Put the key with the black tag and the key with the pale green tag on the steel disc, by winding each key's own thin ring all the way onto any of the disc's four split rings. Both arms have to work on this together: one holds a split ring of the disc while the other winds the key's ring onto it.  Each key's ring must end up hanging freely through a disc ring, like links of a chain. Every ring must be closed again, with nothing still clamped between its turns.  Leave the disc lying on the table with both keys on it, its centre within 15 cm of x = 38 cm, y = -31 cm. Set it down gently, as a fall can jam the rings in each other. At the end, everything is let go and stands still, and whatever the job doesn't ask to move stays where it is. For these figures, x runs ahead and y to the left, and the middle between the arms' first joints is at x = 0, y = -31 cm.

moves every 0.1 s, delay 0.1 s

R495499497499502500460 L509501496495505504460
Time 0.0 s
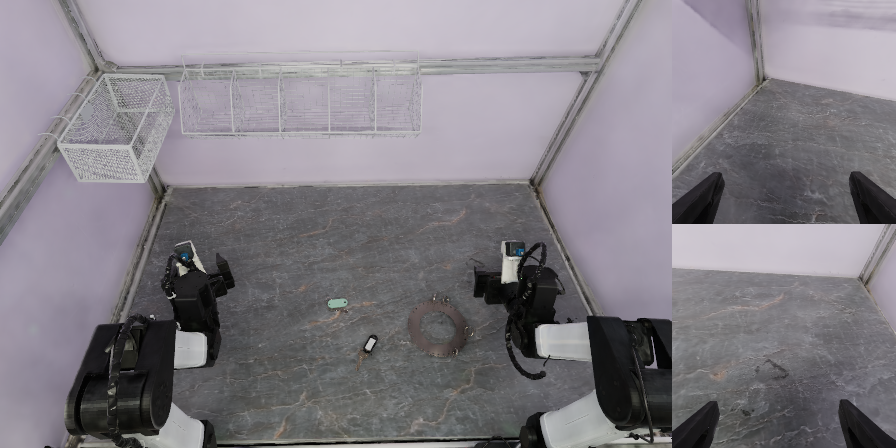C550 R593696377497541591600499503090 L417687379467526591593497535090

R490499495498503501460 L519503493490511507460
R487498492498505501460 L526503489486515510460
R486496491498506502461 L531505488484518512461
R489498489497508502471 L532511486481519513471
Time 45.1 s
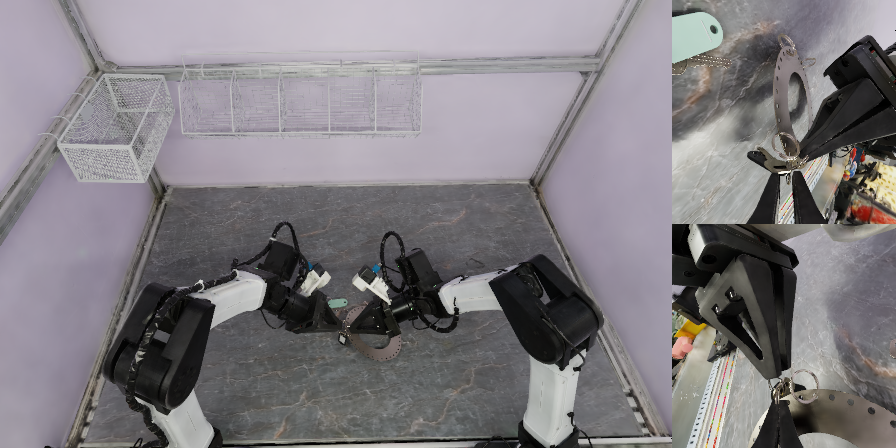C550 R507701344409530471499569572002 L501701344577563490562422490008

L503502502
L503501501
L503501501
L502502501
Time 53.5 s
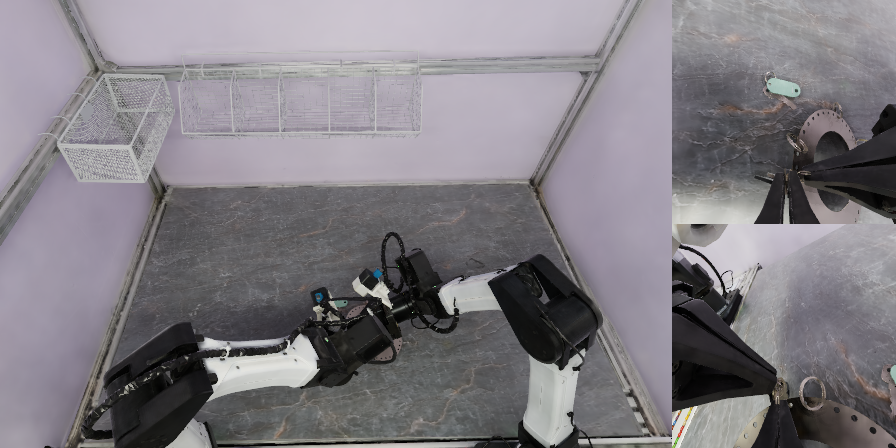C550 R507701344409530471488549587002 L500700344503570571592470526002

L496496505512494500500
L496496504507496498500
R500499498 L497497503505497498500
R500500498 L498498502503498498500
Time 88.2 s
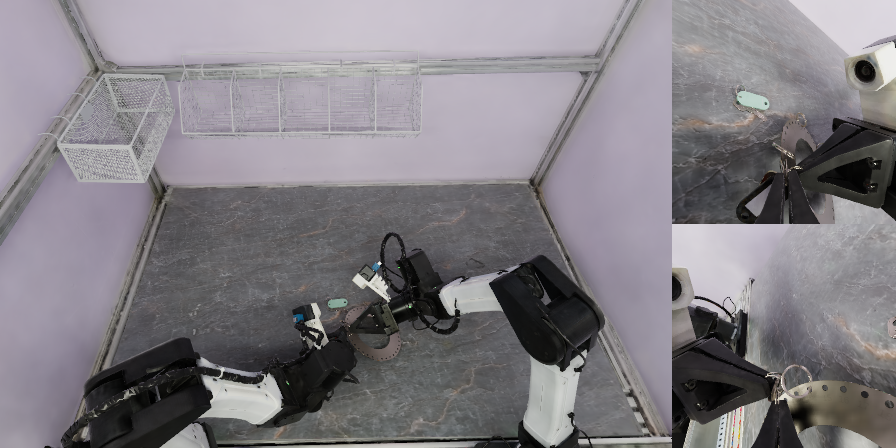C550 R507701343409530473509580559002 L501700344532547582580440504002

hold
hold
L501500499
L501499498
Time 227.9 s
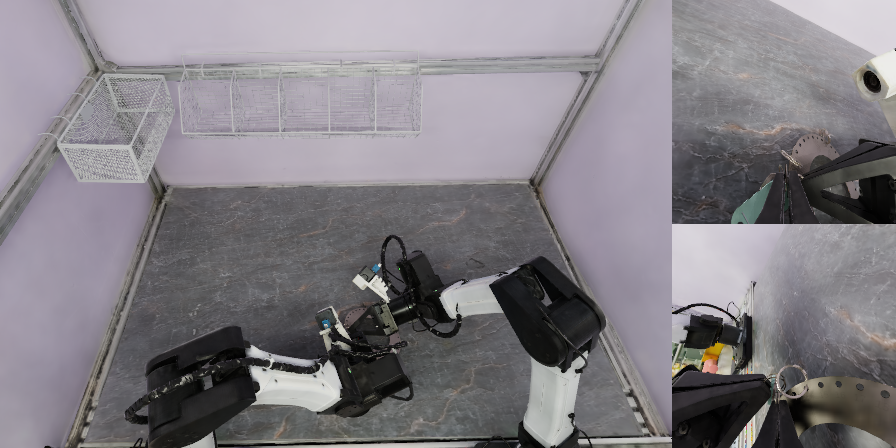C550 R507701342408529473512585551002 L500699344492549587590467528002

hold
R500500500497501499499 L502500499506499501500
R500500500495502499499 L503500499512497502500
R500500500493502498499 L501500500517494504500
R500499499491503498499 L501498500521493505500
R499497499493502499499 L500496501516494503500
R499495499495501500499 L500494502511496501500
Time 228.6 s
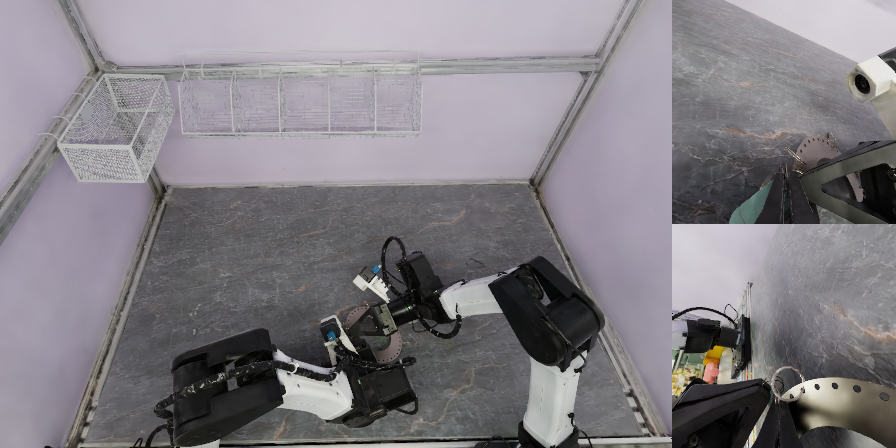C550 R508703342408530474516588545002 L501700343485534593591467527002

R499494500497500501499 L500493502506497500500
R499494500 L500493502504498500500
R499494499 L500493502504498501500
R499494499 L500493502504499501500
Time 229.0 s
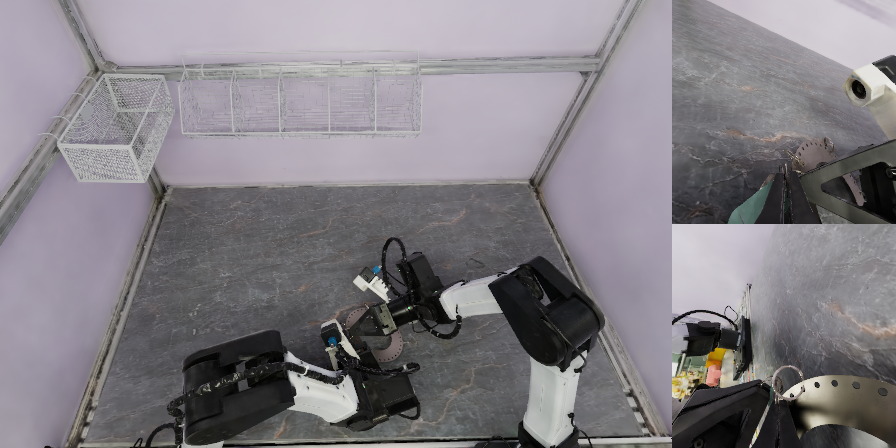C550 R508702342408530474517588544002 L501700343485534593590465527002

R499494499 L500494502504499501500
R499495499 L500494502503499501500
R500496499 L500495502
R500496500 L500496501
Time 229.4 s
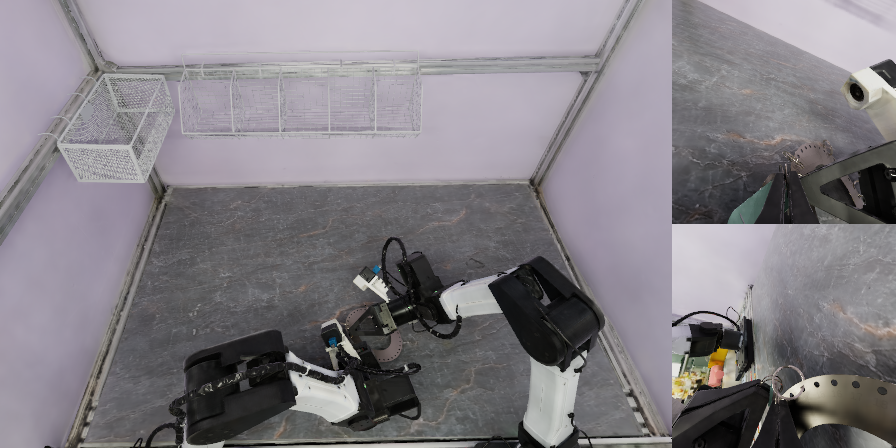C550 R507702342408529473516589543002 L501699343484532593590466527002

R500497500 L501497501
R500497500 L501498501
hold
hold
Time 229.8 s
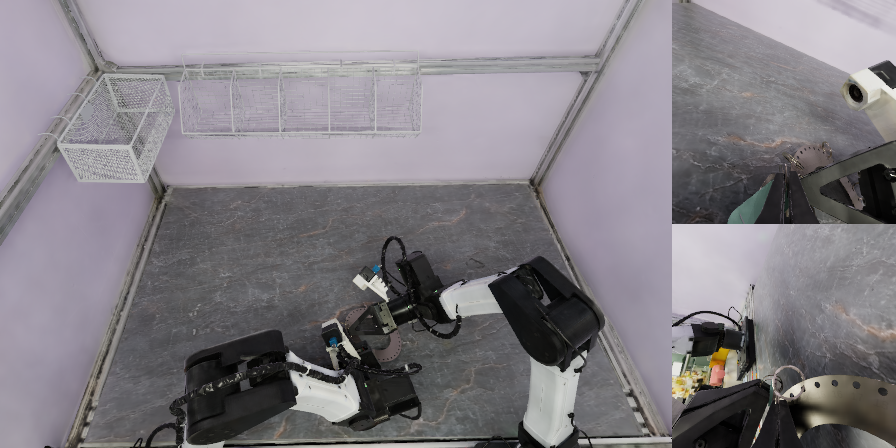C550 R507701342408529473515589543002 L500698343483531594590467527002

hold
hold
hold
hold
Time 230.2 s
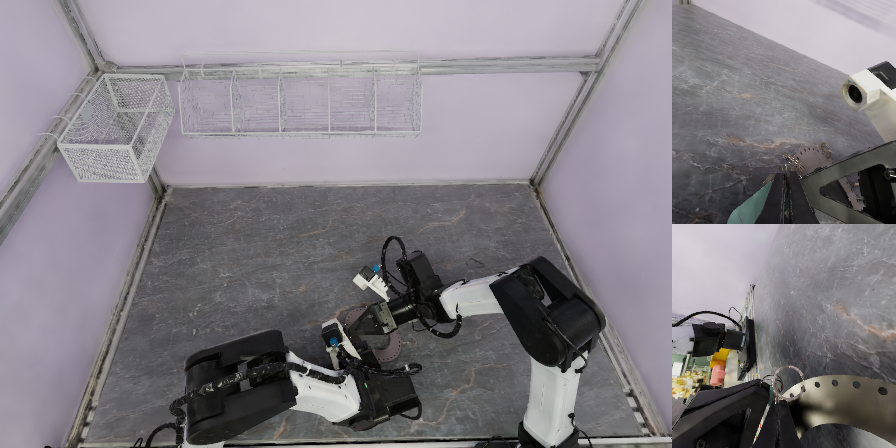C550 R507701342408529473516589543002 L501698343483530594590466527002

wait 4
L501501499
L501501498
L501502499
L500503501
L500503501
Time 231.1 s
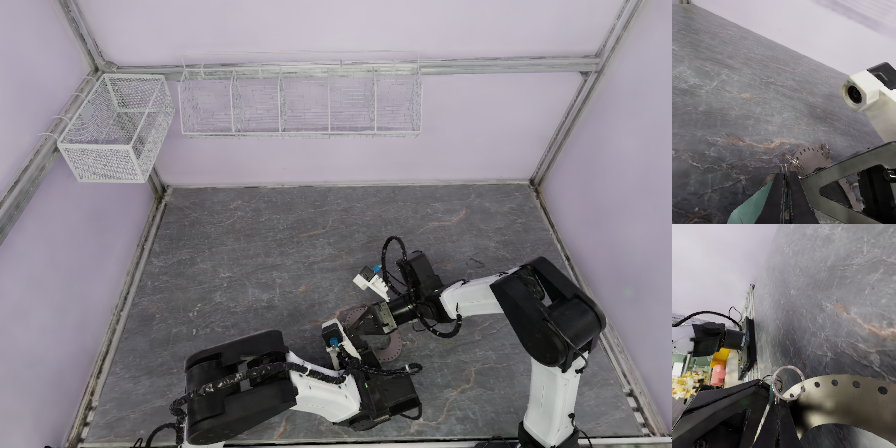C550 R507701342408529473516589542002 L501698343483530594590466527002

L500503500
L500503499
L500503499
L500503500
L499503500
L500503499
L500503499
L500503499
L499502500
L499502499
L499502499
L500502499
L499502500
L499502500
L500502499
L500502499
hold
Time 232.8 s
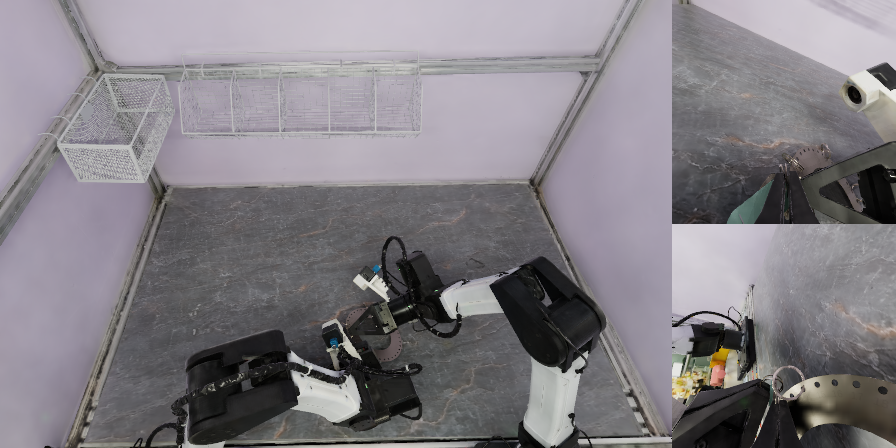C550 R507701342408529473516589542002 L501698343483530594590466527002

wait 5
L499501499499500500506
L499500499499500500506
L499500499499500500505
hold
hold
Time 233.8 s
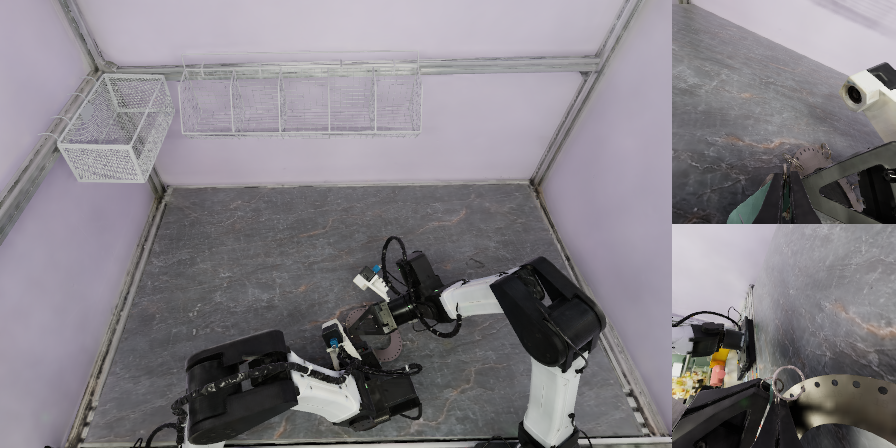C550 R507701342408529473516589542002 L501698343483530594590466527004

hold
L498499499500500500506
L497499498500500500506
L497498497
L497496498
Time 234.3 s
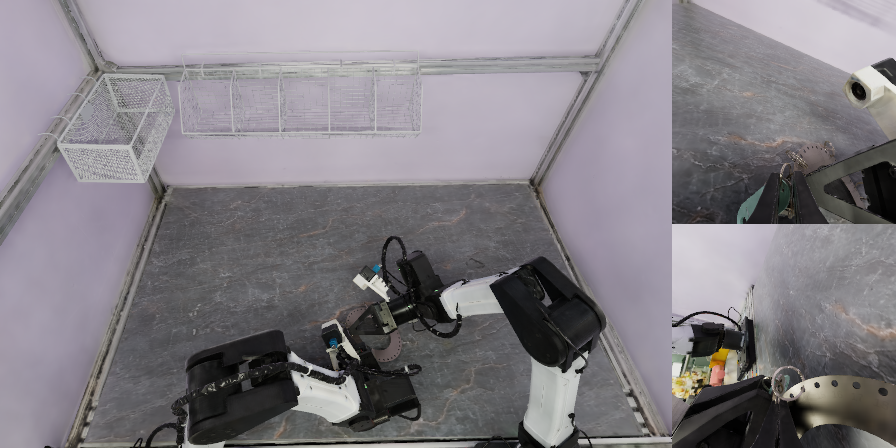C550 R507701342408529473516589543002 L500699343483531594590466527009

L497494495
L497493493
L497492491
L498491490
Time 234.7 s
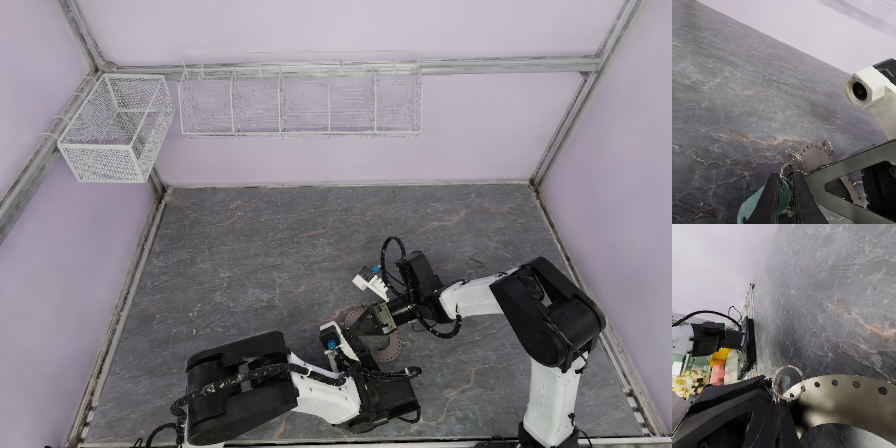C550 R507701341408529472515589543002 L500699341483531594590465527010

L498489490
R501501502 L499489490
R501502503 L498488487
R502503503 L499485488
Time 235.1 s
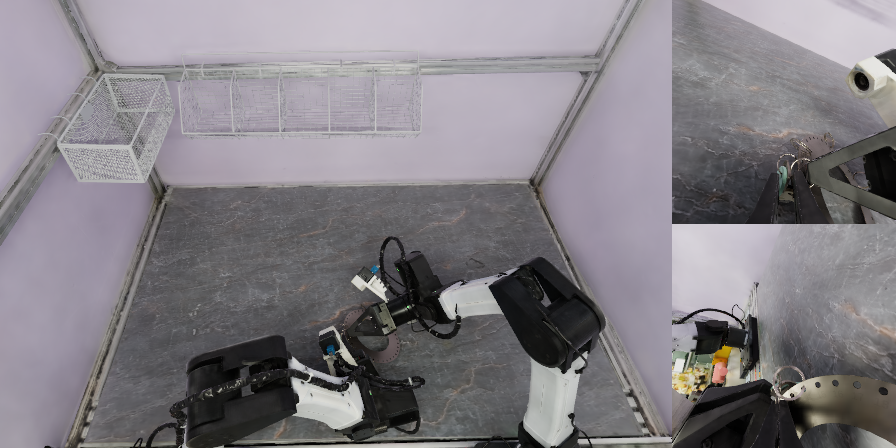C550 R507700341408528472513589544002 L499700338483534593591468528010

R502504502 L501483489504500499500
R501504501 L501484493505500499500
R501504500 L500485495505500499500
R501504500 L501484495505500499500
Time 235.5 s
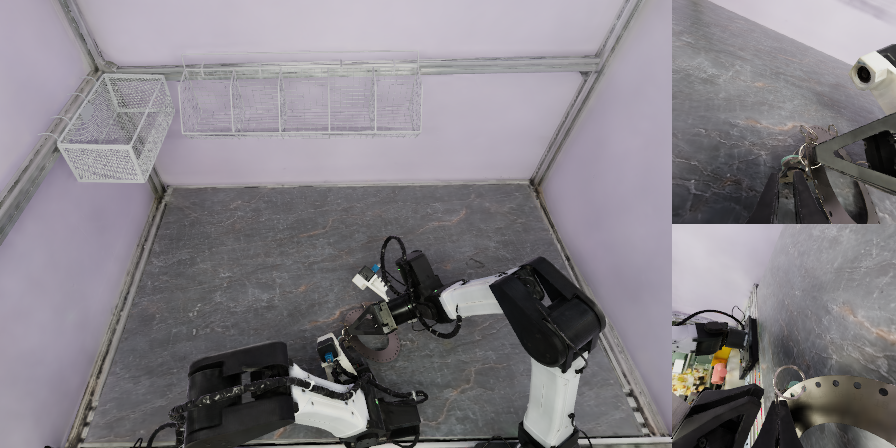C550 R507700342408527472513589544002 L498699334483534592590468529010

R501504500 L503483494505500499500
R501504500 L504483493505500499500
R500503500 L503484495505500499500
R500503500 L502486497506500500500
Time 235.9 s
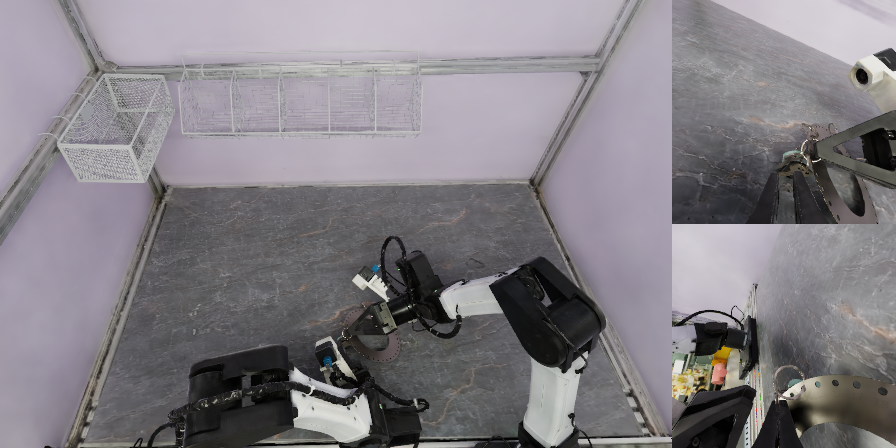C550 R507701342408528472514589543002 L498698332483535592590468529010

L503486499506500500500
L503486500506500500500
L503486500506500500500
L503486500506500500500
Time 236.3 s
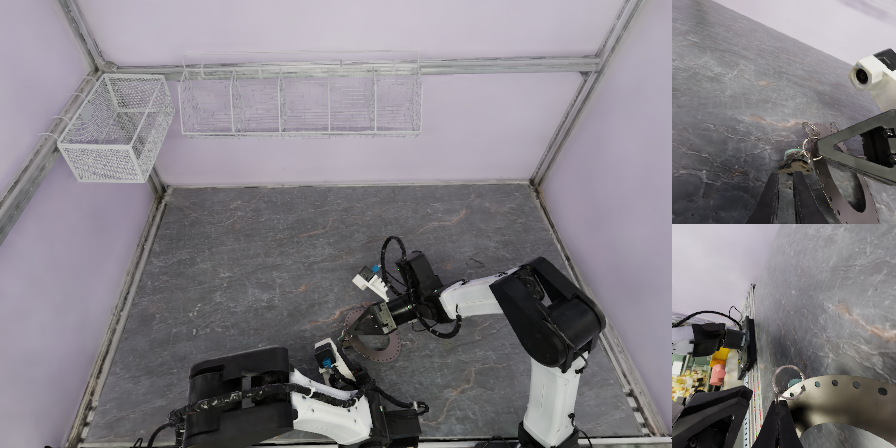C550 R507701342408529473515589543002 L498698332483535592590468529010

L503486501506500500500
L504487501505499499500
L504489501504499499500
L503492501503499499500
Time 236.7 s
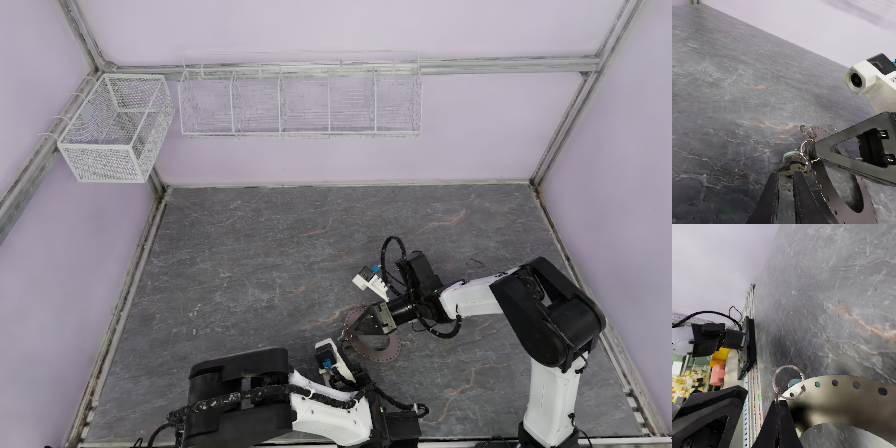C550 R507701342408529473515589543002 L498695332484532593591467527010

L502495500
hold
hold
hold
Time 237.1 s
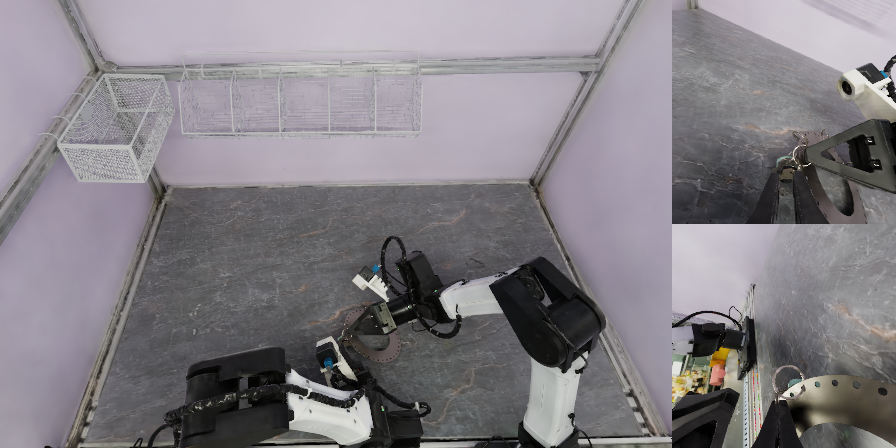C550 R507701342408529473515589543002 L499694332484530594591466526010

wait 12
R501500500508497502499 L500501500500500500500
R502501501515494504499
R503501501522492505499
R503501502525491505499
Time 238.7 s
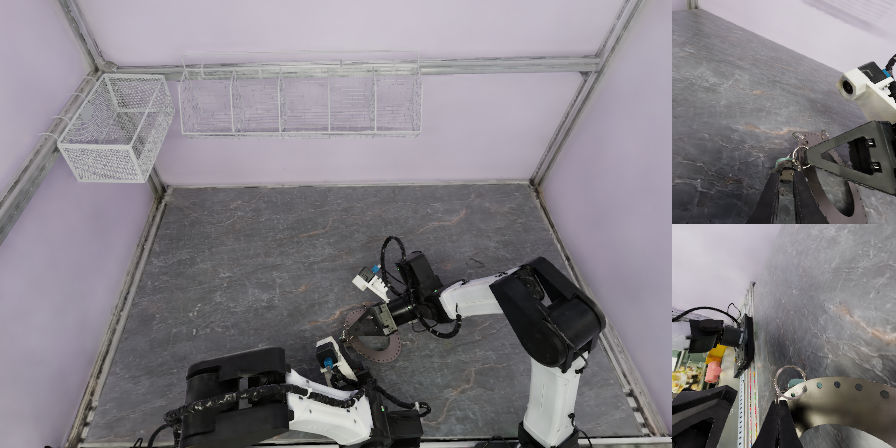C550 R507701341409529472512585551002 L499694332484530594591466526010

R503500504527490506499
R503499506529490506499
R502499507530490506499
R503500507530490506499
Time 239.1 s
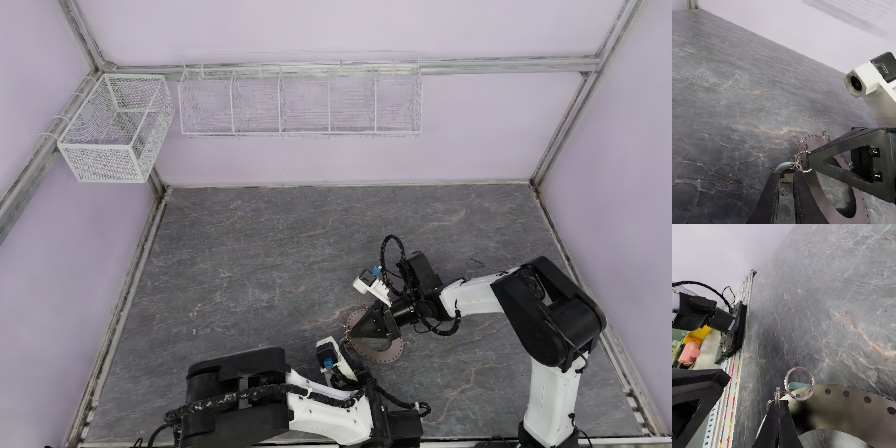C550 R508702342410531470501571571002 L499694332484530594591466526010

R503502507530490505499
R503504507530490505499
R503505507530490504499
R504506506530490504499
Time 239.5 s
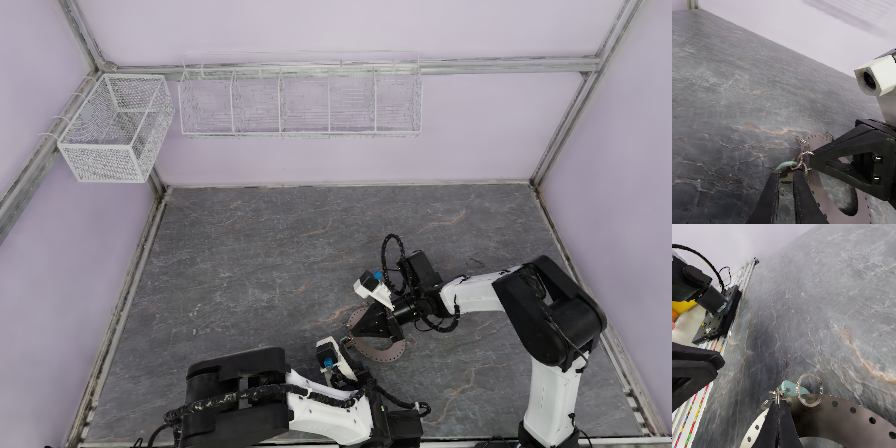C550 R509702343411534470490549587002 L499694332484530594591466526010

R504508507530490503499
R505510506529490502499
R506516506528491498499
R508520506526491494499
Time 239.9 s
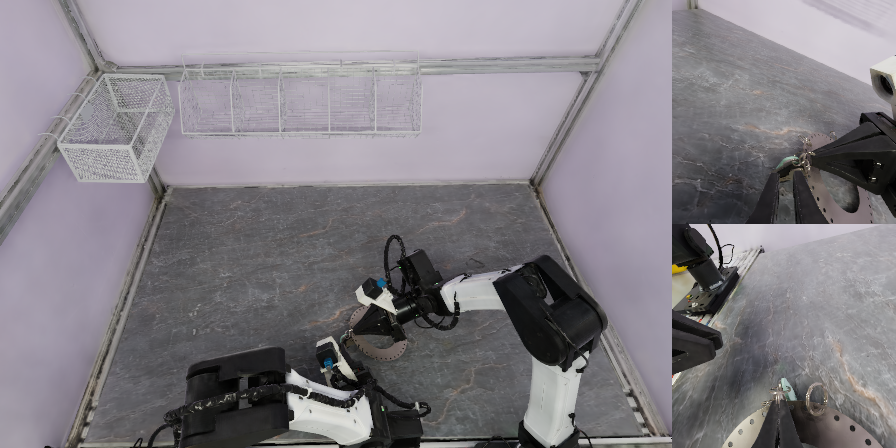C550 R509703344412538471479523595002 L499694332484530594591466526010

R506516506519494495499
R506515507515495494499
R507516506511496493499
R506514505508497494499
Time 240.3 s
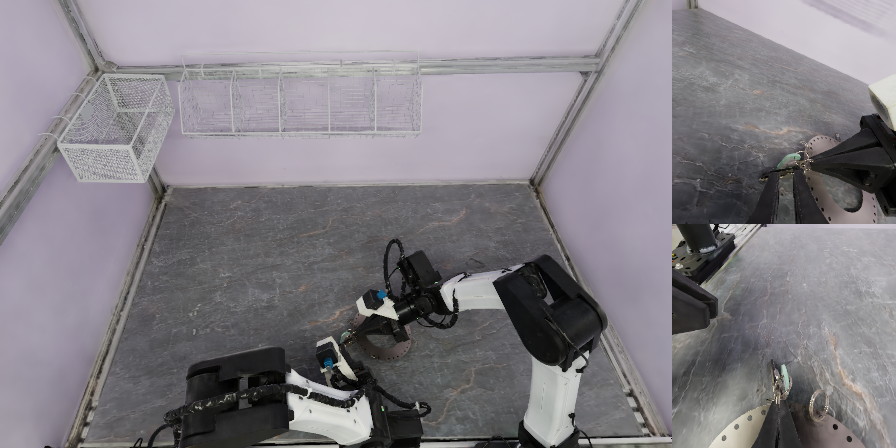C550 R511707345416547474474506596002 L499694332484530594590466526010

R506514505505498494499
R506514504503499494499
R505512504502500494499
R505511504501501494499
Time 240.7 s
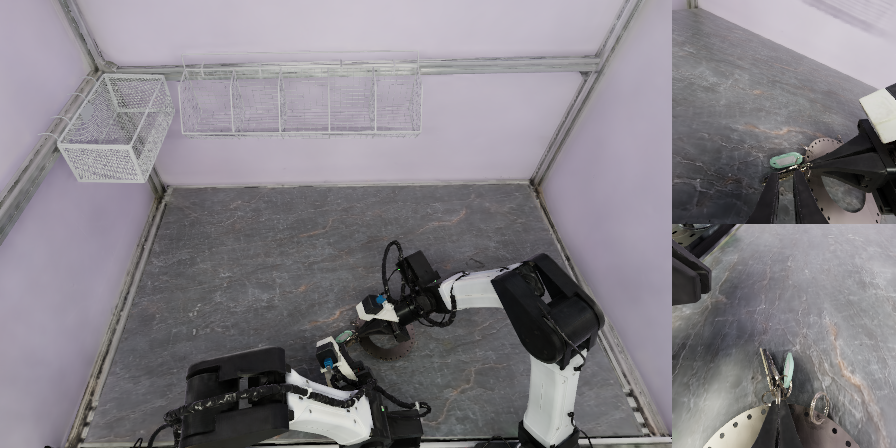C550 R512709346418551475473503596002 L499694332484530594590466526010

R505511504501501494499
R504510504500500495499
R503509503500500496499
R502506503500500497499
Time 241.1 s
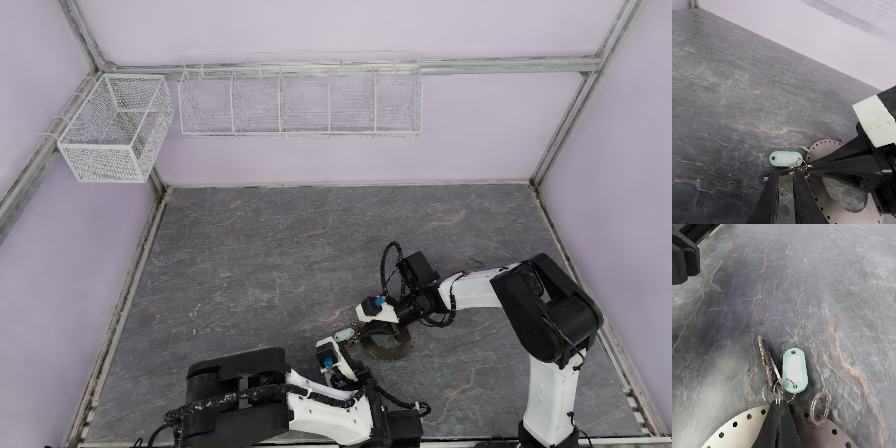C550 R513711346419554477474502596002 L499694332484530594590466526010

R502505502
R502504502
R502503501
R501503501
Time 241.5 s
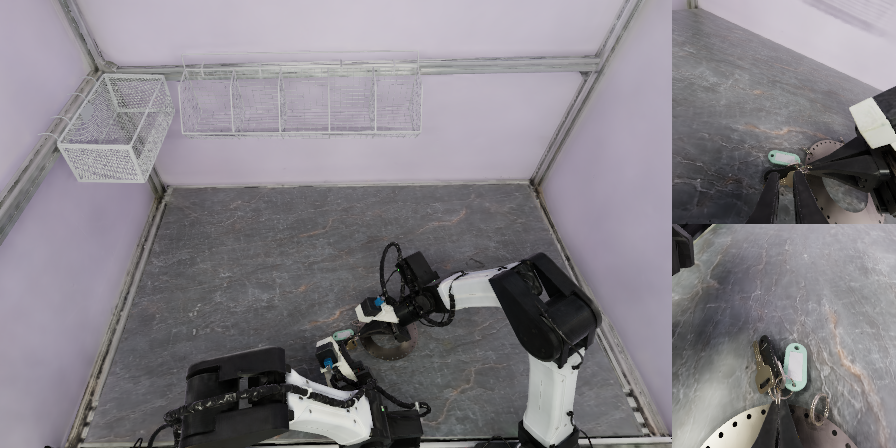C550 R513711347420555477474502596002 L499694332484530594590466526010

R501502501
hold
hold
hold
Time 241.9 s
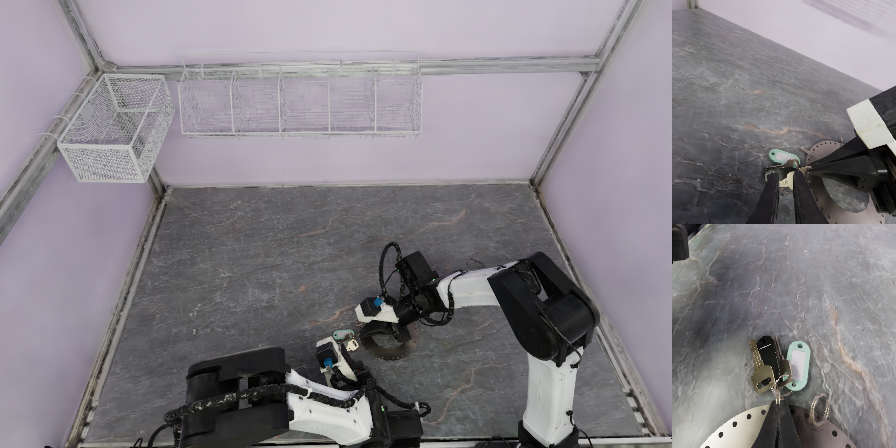C550 R513712347421556477474503596002 L499694332484530594590466526010

hold
hold
hold
hold
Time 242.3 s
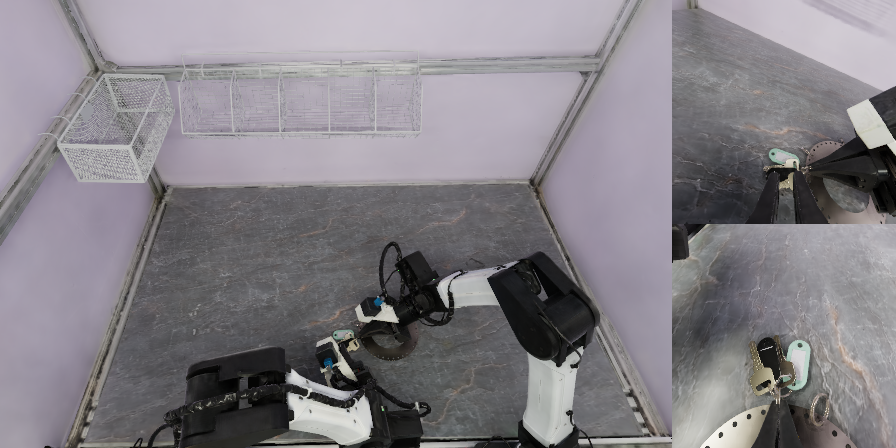C550 R513712347421556477474503596002 L499694332484530594590466526010

hold
hold
R500500500500500500514
R500501500500500500511
R500501500500500500508
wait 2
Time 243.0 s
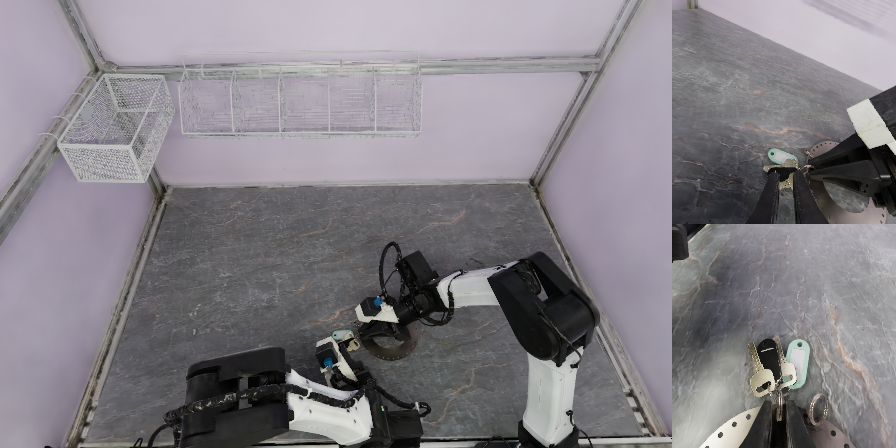C550 R513712347421556477474503596013 L499694332484530594590466526010

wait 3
R505494501
R509488502
R512482503
R513476502
